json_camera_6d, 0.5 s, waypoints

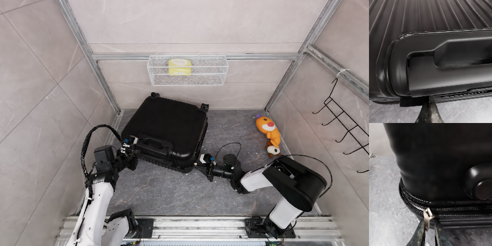R 66 225 745, -90 -6 44, 35 -70 62, 14. L -226 143 703, 36 -23 90, 91 31 -28, 0. Camera 802, 0 -64 -77
{"right": {"position": [0.066, 0.225, 0.745], "rotation": [-0.272, -0.714, -0.645, 0.350, -0.698, 0.625], "gripper": 0.014}, "left": {"position": [-0.226, 0.143, 0.703], "rotation": [0.218, -0.921, -0.324, 0.906, 0.314, -0.283], "gripper": 0.000}}

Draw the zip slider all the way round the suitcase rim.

{"right": {"position": [0.071, 0.194, 0.761], "rotation": [-0.247, -0.686, -0.684, 0.320, -0.724, 0.611], "gripper": 0.013}, "left": {"position": [-0.226, 0.142, 0.703], "rotation": [0.218, -0.921, -0.324, 0.906, 0.314, -0.282], "gripper": 0.000}}
